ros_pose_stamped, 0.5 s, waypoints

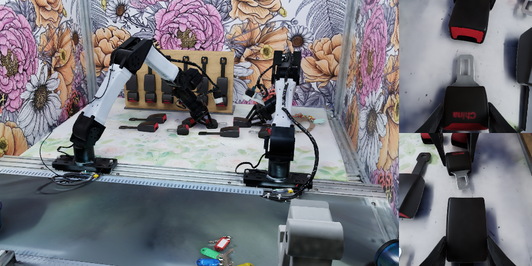R 456 -194 23, -8 78 -62, 99 10 1, 47. L 424 -37 20, 17 -60 -78, -96 -27 0, 50. Camera -1079 -254 595, 91 16 -38, 17 -99 0
right_pose: {position: {x: 0.4564, y: -0.1941, z: 0.0235}, orientation: {x: -0.602, y: -0.667, z: -0.296, w: 0.324}}
right_gripper: {position: 0.0471}
left_pose: {position: {x: 0.4244, y: -0.0366, z: 0.0199}, orientation: {x: 0.753, y: -0.570, z: 0.263, w: 0.197}}
left_gripper: {position: 0.0503}

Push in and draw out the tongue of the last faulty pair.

right_pose: {position: {x: 0.4561, y: -0.1942, z: 0.0231}, orientation: {x: -0.603, y: -0.667, z: -0.295, w: 0.325}}
right_gripper: {position: 0.0031}
left_pose: {position: {x: 0.4398, y: -0.0415, z: 0.0223}, orientation: {x: 0.700, y: -0.636, z: 0.242, w: 0.219}}
left_gripper: {position: 0.0092}
